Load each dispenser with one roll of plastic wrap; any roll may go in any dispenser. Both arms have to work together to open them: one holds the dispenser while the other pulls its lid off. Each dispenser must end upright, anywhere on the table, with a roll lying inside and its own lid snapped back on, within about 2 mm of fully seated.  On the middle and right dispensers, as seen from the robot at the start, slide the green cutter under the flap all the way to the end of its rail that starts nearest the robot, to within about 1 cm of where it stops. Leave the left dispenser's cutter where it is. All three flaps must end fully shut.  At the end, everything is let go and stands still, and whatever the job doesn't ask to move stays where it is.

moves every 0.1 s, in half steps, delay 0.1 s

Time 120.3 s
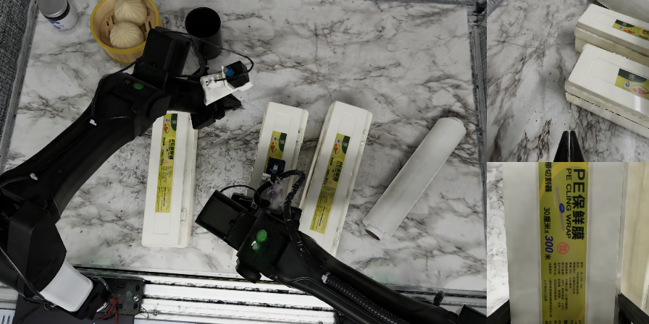C578 R512678261510593535597498477083 L497667313574566514520498402000

R496510502
R496506502
R507528487485500493490
R516548473475498490490
R525568458465496486490
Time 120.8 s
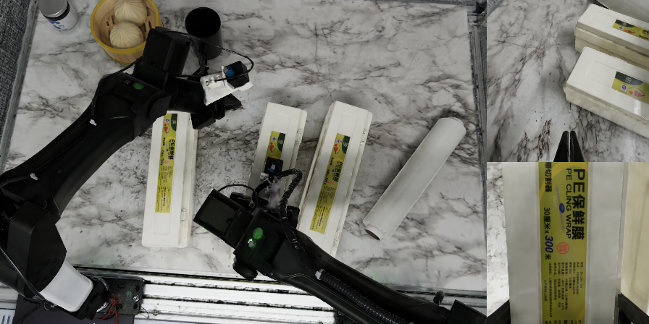C578 R511680262511593534597497477083 L497667313574566514520498402000

R534582442455496485490
R534578442457496487490
R534576442459496487490
R514528469482496497490
R494480496502498506490
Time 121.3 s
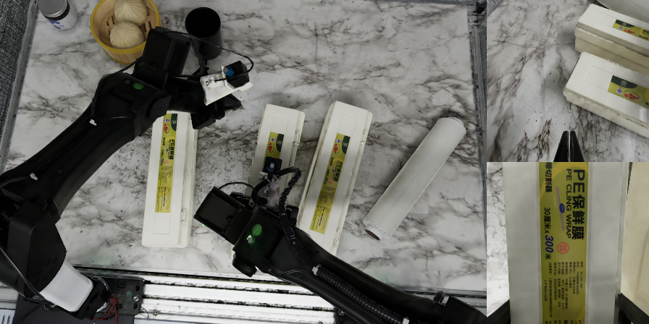C578 R511681262510594532597497478083 L497667313574566514520498402000

R496482496502498506514
R498482496500498504511
R494470496500498504508
R492458497
R492458497
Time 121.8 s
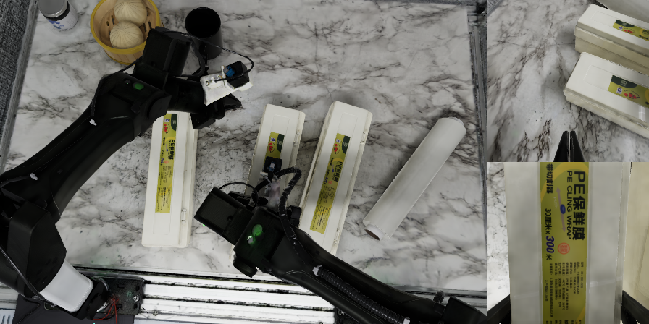C578 R511681262510594533597497478092 L497667313574566514520498402000

R494466496
R496476494
R498478494
R498478494
R498480494
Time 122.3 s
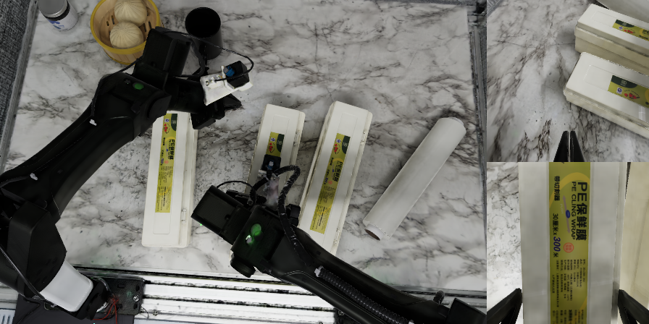C578 R510679262510594533598497478092 L497667313574566514520498402000

R498482494
R498488494
R498496494
R498502496
R498504496
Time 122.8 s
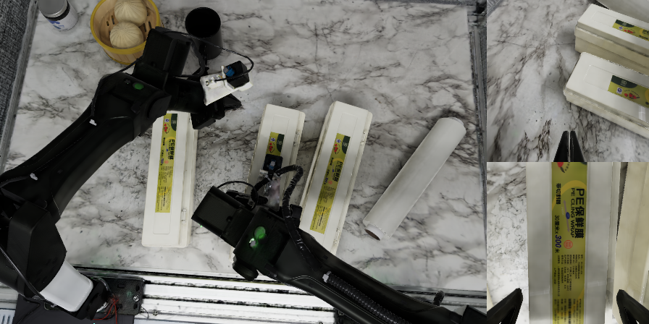C578 R510676262509594534598499478092 L497667313574566514520498402000

R498502498
R498502498
hold
hold
hold
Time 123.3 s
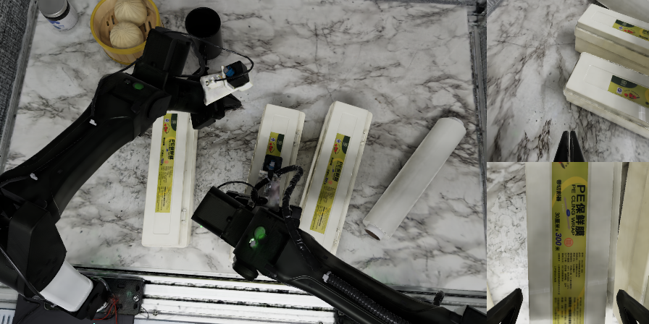C578 R510676262508594533598499478092 L497667313574566514520498402000

hold
R500506500500500500473
R500512500500502500473
R500510500500502500485
R502510500500502500494
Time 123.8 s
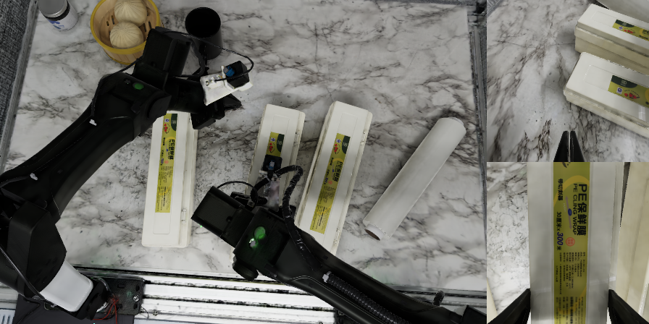C578 R510676262508594533598499478073 L497667313574566514520498402000

R486506507501498514494
R471502512504496528494
R465486512510494553504
R455470513515492579500
R459456511521492599500
R463446511524492609500
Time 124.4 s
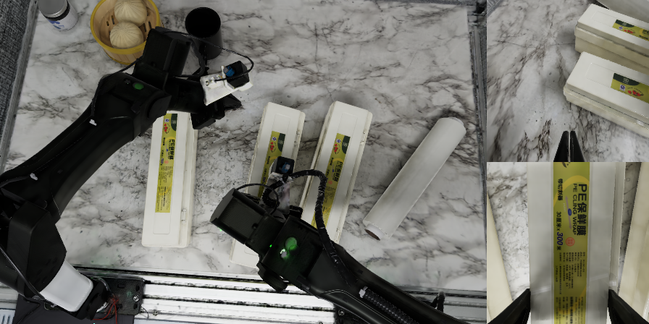C578 R511674261488592537595521479073 L497667313574566514520498402000

R470444506524492609500
R478442504523494607500
R486452501520494593500
R494460498518496583500
R500482498512498557500 L524496494
